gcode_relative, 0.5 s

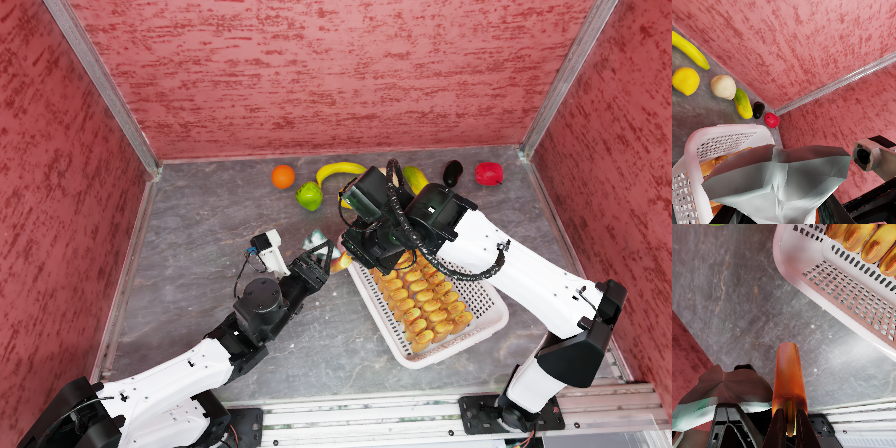R 254 3 254, 28 37 -88, -54 -70 -47, 5. L 277 63 233, 82 -56 -5, -23 -42 88, 41. Camera -107 44 890, 56 -1 -83, -5 -100 -2

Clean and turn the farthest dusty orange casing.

T1 G91 G1 X-7.2 Y-8.9 Z17.9 A0.2 B0.1 C0.0 S0.0
T2 G91 G1 X-0.5 Y0.2 Z0.5 A0.0 B-0.2 C-0.2 S30.6
